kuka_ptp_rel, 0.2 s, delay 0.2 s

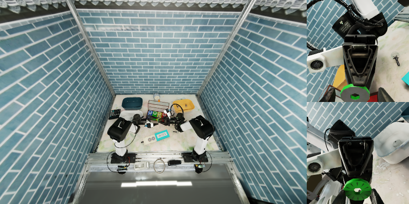R joints 26 109 35 76 -65 46, 271 -3 153, -2 100 1, 71 2 -70, 33. L joints -24 107 32 77 64 44, 269 17 157, 4 -100 1, -70 -3 -71, 55. Camera -107 61 891, 63 -1 -77, -1 -100 1

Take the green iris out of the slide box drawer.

R: GRIP(22.0)
L: PTP_REL {A1 0.01, A2 -0.08, A3 -0.07, A4 -0.06, A5 0.02, A6 0.00}
L: GRIP(55.5)
